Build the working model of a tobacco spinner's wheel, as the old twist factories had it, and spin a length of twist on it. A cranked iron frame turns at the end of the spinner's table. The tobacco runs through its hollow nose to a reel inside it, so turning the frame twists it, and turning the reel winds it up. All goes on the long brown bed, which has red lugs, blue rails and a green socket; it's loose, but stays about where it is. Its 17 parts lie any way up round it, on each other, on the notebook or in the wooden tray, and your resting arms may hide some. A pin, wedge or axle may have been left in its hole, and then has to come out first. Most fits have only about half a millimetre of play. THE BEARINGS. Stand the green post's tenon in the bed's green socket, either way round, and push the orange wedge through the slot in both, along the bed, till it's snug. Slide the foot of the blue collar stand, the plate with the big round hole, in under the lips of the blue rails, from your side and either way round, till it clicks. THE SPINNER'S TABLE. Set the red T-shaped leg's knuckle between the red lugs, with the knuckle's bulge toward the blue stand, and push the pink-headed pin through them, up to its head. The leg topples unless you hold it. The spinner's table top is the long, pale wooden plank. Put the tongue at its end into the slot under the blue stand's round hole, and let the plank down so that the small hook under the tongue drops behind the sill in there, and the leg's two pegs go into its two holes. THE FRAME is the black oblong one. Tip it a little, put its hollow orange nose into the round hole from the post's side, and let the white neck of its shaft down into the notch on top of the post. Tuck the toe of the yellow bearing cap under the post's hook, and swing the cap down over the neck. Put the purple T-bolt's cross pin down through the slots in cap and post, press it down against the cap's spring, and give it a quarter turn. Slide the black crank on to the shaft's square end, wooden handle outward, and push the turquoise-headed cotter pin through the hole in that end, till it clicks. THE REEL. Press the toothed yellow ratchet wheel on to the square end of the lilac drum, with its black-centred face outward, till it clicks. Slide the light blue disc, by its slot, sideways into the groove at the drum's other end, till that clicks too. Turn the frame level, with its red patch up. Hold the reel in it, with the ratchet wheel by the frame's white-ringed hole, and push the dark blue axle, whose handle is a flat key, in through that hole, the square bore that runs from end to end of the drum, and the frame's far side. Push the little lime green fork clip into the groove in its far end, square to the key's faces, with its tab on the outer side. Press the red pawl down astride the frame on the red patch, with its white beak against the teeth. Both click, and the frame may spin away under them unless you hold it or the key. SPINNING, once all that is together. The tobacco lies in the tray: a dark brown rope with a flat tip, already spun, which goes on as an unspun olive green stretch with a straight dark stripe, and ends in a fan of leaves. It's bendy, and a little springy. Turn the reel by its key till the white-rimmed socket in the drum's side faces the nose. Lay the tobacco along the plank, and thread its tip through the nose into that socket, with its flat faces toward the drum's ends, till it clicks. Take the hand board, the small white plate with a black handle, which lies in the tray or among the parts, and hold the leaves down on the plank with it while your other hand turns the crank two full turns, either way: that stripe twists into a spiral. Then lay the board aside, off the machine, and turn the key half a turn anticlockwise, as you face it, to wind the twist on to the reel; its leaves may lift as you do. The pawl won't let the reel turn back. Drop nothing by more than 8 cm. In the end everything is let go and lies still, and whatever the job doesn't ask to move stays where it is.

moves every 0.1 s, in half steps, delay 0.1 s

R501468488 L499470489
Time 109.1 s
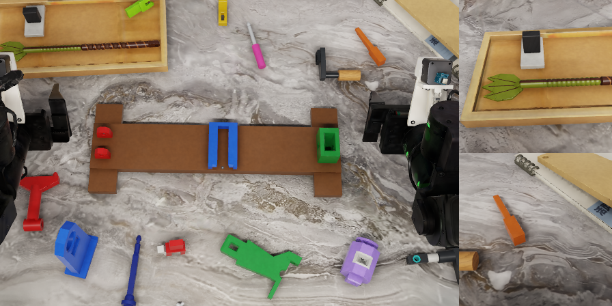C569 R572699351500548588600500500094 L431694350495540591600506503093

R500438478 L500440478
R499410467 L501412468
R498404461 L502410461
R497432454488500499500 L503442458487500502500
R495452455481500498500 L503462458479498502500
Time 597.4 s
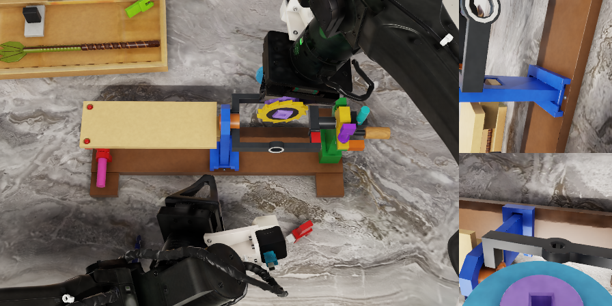C569 R521671334473596500596527502040 L502688309526544586514586452037

R502506486492500497490 L529442521555496503500
R504502494 L527442518552496500500
L524444517548496498500
L521446514546496497500
R500498504 L520446512544496498500
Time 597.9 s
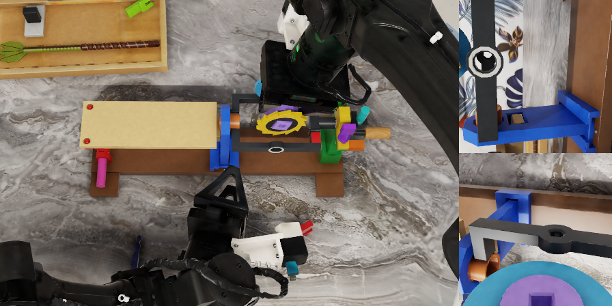C569 R521673331474596494597526500040 L509688313527522594496598478037

R500498504 L521444510543496496500
R500498504 L514442506535494489500
R500498504 L506438504524492481500
R500498504 L498438501517490476500
L496446500511490474500
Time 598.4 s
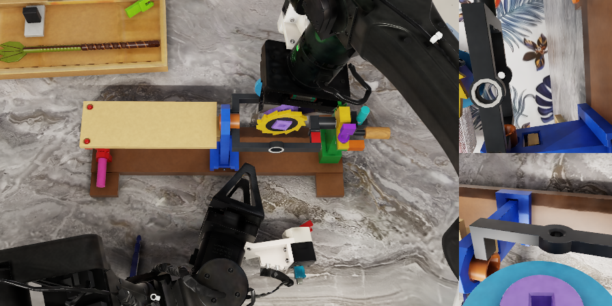C569 R521673332474596494596526500040 L512687315528511595487599493037

L496454500510492475500
L495458498508492476500
L496464497507494478500
L497474499505494484500
L498482501503496487500
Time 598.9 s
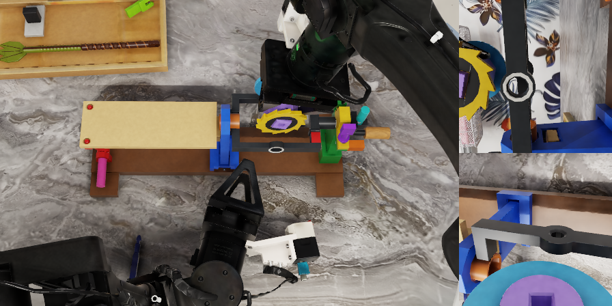C569 R521673332474596495596526501040 L512683315526505596494600497037

L498490501501498493500
hold
hold
hold
hold
L504502512
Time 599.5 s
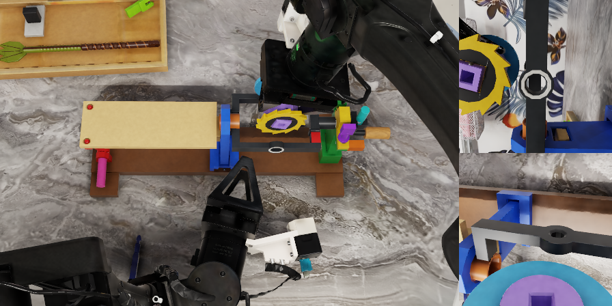C569 R521673332474596495596526501040 L512681315524503597498600498037

L506504520
L509504527501502502500
L510506529
L511512526
L509516518501504506500
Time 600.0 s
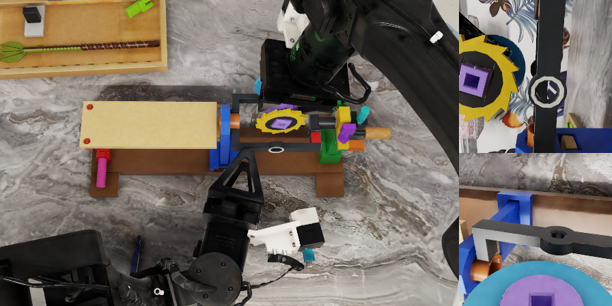C569 R521673332474596495596526501040 L512679318523501597501600498037

L511516517501504506500
L510514520501504506500
L511512521501504506500
L508510516501504506500
L507514510501504506500
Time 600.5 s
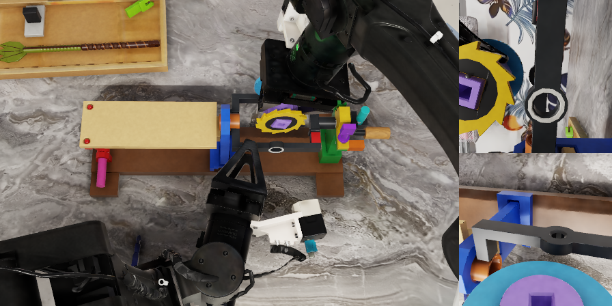C569 R521673332474596495596526501040 L513680321524501597501600499037

L505514506499504507500
L505514506499504507500
L505512506499504507500
L504512507499502507500
L503512505501502506500
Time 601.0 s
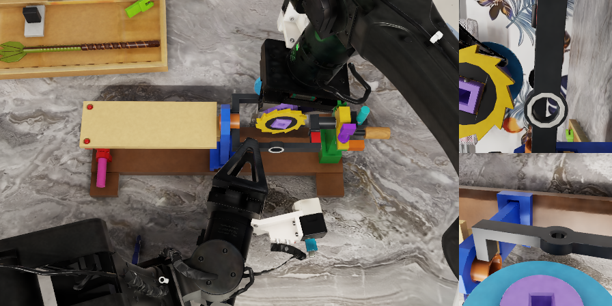C569 R521673332474596495596526501040 L514680321525501597501600499037

L502512504
L503508501
hold
L500494500
L500494500
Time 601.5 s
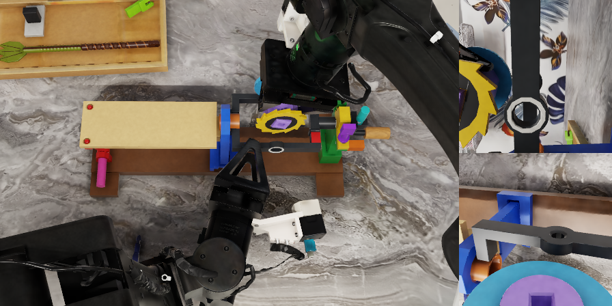C569 R521673332474596495596526501040 L514682321526502597497600499037

L500496500
hold
hold
hold
L498500501
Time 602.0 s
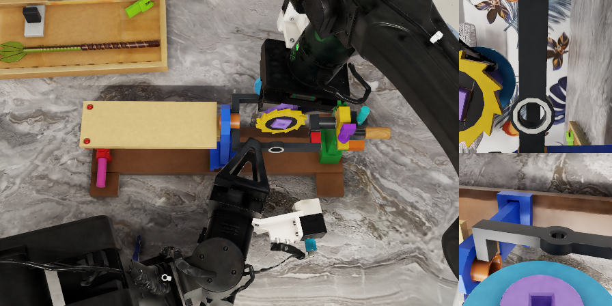C569 R521673332474596495596526501040 L514681322526501597498600499037

L496500502
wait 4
L498500501499500498463
L498500501497500499463
L500500500497500499485
L500500500498500501487
L500500500498500501487
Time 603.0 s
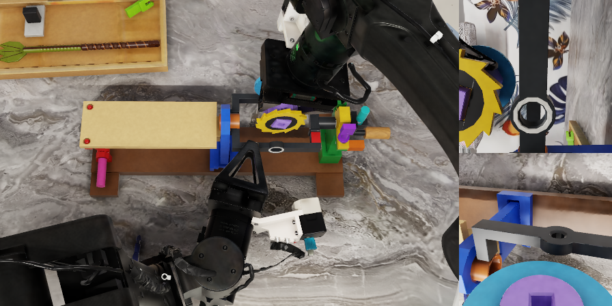C569 R521673332474596495596526501040 L514681322525501597499600499014

L500500500498500501487
hold
hold
hold
hold
hold
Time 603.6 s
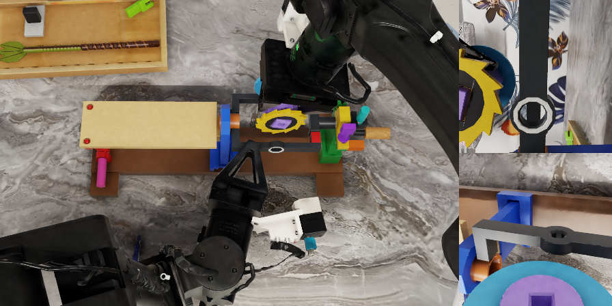C569 R521673332474596495596526501040 L514681322525502597499600498014

hold
R499508498
R498514496
R497518495
R500524491
R500524491
R500526491
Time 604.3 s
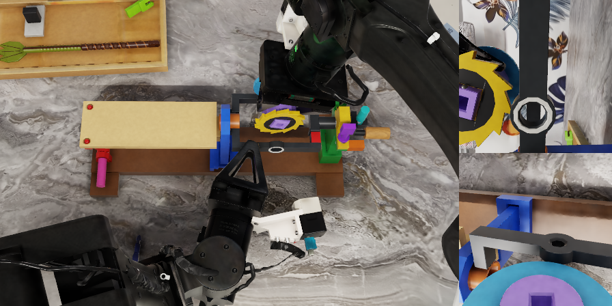C569 R521674332473596496596527500040 L514681322525502597499600498013

R501526488
R501526488
R501524488
R501526488
R501524488
R501524488
R501524488
R501526488
R501526488
R501516488496500497490
R500506491
R500500491
R499494489
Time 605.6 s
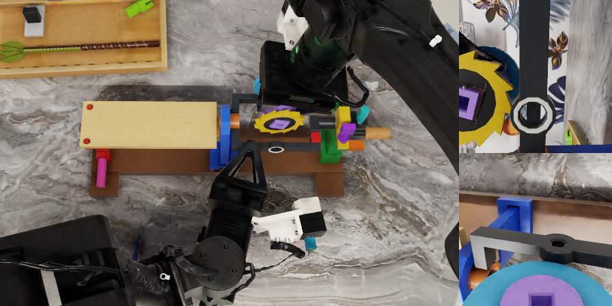C569 R521674332473596497596527500040 L514681322525502597499600498013

R498494492
R499496489
R499500489
R499500489
R499500489
R500500491
R500500491
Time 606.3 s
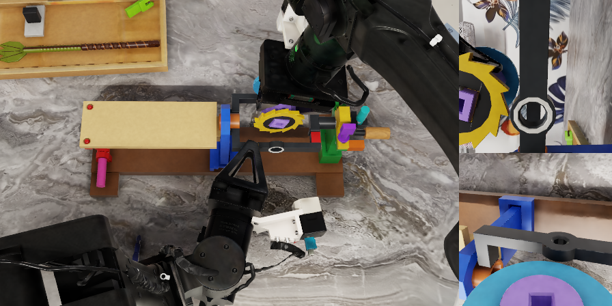C569 R520673332473596496596527500040 L514681322525502597499600498013

R500500496
hold
hold
hold
hold
